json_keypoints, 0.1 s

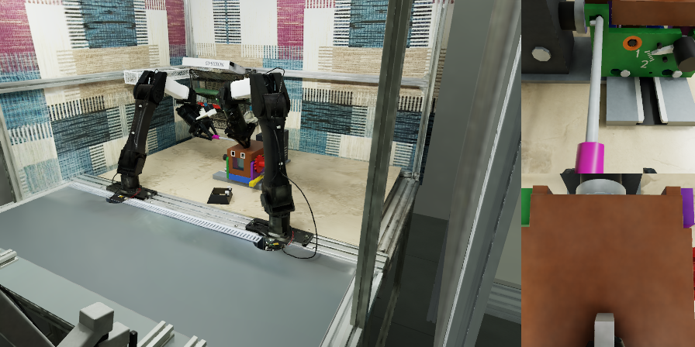R 287 -25 158, 51 -2 -86, -4 -100 0, 10. L 376 196 135, -4 -86 -51, -100 4 1, 38. Camera -864 -705 576, 82 44 -37, 47 -88 0
{"right": {"points": [226.0, -22.5, 261.2, 288.1, -9.7, 158.2, 286.8, -39.6, 158.1]}, "left": {"points": [380.8, 298.7, 196.7, 347.7, 196.9, 135.4, 405.2, 194.9, 134.7]}}

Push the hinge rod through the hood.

{"right": {"points": [226.0, -22.5, 261.2, 287.9, -14.6, 158.2, 287.0, -34.6, 158.1]}, "left": {"points": [380.7, 293.2, 195.2, 354.4, 191.0, 134.1, 398.1, 189.2, 133.9]}}
